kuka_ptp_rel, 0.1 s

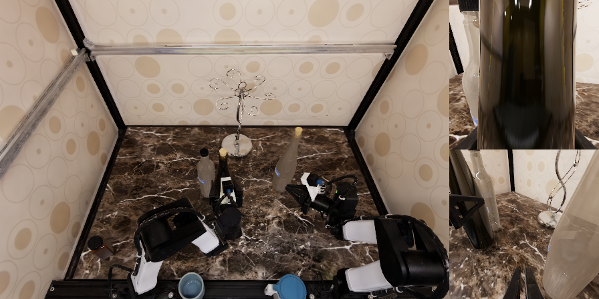R joints 0 85 18 50 -53 -13, 316 -174 140, 59 79 -16, 80 -60 -1, 7. L joints -62 113 37 78 -69 3, 329 62 153, 98 17 0, 17 -98 -2, 69. Camera -127 54 899, 63 0 -77, 1 -100 0

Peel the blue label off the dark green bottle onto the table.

R: GRIP(6.1)
L: PTP_REL {A1 -0.06, A2 -2.36, A3 0.53, A4 -2.49, A5 -0.04, A6 -0.09}
L: GRIP(29.2)
